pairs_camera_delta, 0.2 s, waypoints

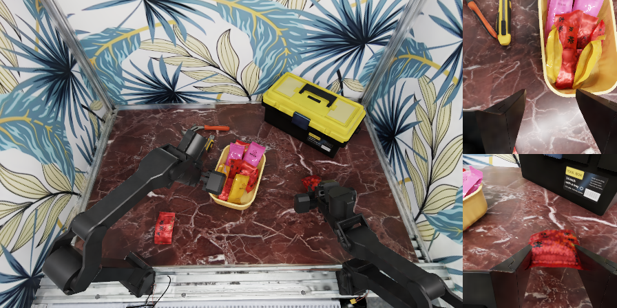R 281 113 866, -10 -44 89, 99 -12 5, 38. L -93 77 798, 23 21 95, 93 26 -28, 53. Camera 869, -2 -55 -83

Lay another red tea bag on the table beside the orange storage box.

R: position x=+0 y=+6 z=+11 rotation rx=+0.0 ry=+0.2 rz=-0.1 grip=-38 | L: position x=+43 y=-37 z=+43 rotation rx=-11.4 ry=-6.7 rz=+6.4 grip=+3
